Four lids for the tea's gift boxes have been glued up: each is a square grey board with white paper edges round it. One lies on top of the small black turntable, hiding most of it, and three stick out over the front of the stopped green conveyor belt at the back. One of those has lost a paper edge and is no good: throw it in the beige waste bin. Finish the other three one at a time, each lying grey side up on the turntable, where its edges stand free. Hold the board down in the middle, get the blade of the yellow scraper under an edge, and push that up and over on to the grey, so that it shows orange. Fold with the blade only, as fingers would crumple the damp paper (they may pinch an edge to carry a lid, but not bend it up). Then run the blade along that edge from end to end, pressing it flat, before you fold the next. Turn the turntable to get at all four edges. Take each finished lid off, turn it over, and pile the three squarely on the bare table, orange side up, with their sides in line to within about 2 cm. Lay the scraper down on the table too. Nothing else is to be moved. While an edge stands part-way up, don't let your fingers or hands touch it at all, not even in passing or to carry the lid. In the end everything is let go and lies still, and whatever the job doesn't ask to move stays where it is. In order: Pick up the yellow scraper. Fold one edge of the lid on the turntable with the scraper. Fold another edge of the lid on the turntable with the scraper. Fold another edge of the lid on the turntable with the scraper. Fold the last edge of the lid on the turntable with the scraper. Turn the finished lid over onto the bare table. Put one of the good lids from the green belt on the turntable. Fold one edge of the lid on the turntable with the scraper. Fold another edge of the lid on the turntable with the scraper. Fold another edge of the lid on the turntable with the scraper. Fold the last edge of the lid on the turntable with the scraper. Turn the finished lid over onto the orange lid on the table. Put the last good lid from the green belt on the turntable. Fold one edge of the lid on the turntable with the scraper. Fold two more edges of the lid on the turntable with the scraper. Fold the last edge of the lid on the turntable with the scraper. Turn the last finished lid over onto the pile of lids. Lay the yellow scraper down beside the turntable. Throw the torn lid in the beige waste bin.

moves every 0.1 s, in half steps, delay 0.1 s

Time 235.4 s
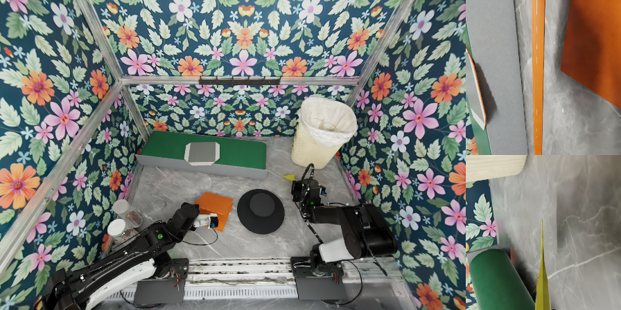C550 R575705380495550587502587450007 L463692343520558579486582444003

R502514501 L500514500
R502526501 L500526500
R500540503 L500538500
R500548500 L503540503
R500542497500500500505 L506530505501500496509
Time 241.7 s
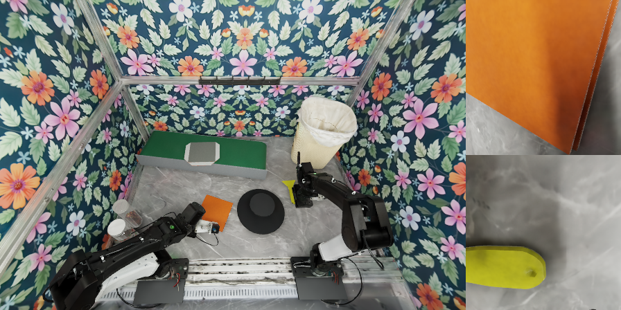C550 R576707358497599516505516401050 L463705336516582555481557420032

R503364479 L467428495488470489500
R497382479494490495500 L450438509486446474500
R492396482494480492500 L443442522482430460500
R475428507500454482500 L437444530485418447500
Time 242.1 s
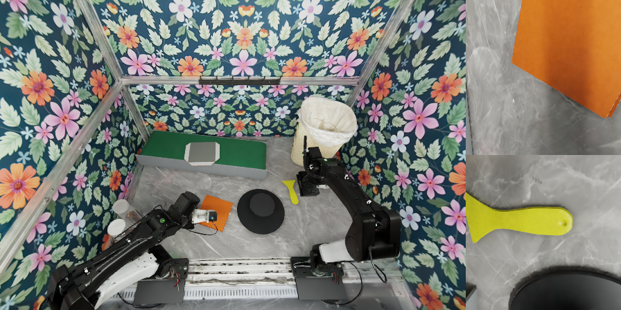C550 R575686361497598520507520402050 L457691341513580558506558419032

R463454534507430474500 L440442532489414437500
R444484560515406465500 L440438532494414431507
R437498581523394459500 L438436531500412428507
R423496594532386454500 L432430529505412425505
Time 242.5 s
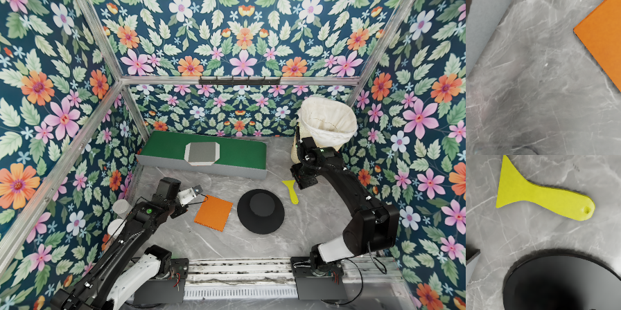C550 R567681366500598522547520414050 L444680348508577564559548435038

R412486609541382453500 L429428526508414424500
R400480611545380452500 L425428519513416424500
R390478611548380449500 L426428515518420425500
R378478603549382444500 L439440505515434434500
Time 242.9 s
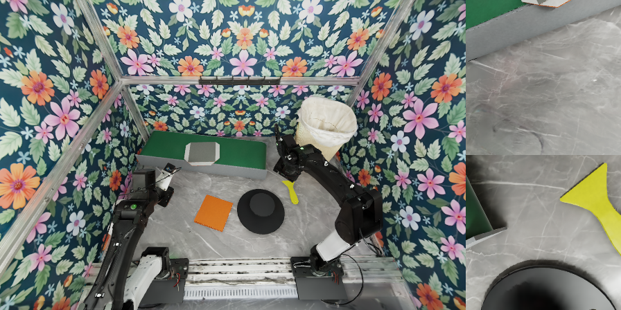C550 R552682378501593536591514461050 L429668353500569572594524477039

R369476598552384444500 L451446505516446442500
R360472587554386441496 L479466503510468461500
R351470579557390441500 L500486500505486476500
R341466566560392438500 L511498499502496486500
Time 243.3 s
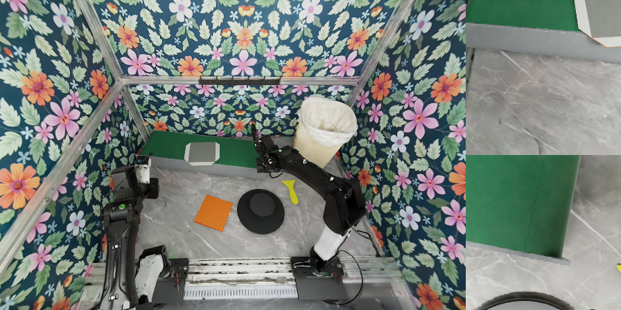C550 R534684387499586550599493514048 L421661353495564577600507501039

R332464558563394438500 L510500498501498490500
R327462543564398436500 L507500498501500493500
R322460530567402436500 L508500497
R319462512569408436500 L507500498
